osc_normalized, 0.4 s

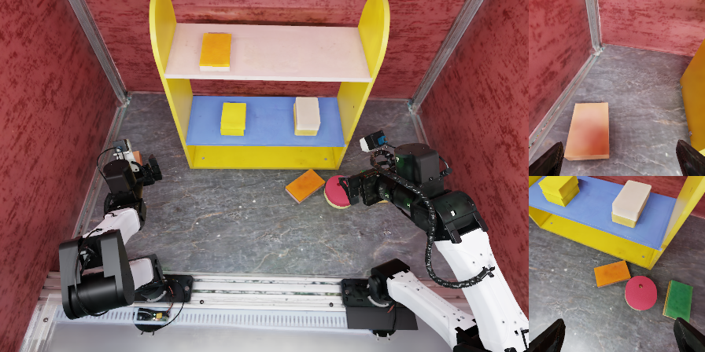R 210 -208 292, 70 33 -64, 43 -90 0, 90. L 332 393 138, 90 23 -38, 26 -97 2, 91. Camera -191 22 923, 53 -1 -85, 2 -100 2

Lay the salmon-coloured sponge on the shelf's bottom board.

[0.000, 0.000, 0.000, 0.000, 0.000, 0.000, -1.00, -0.029, 0.125, -0.180, -0.011, 0.037, 0.054, -1.00]
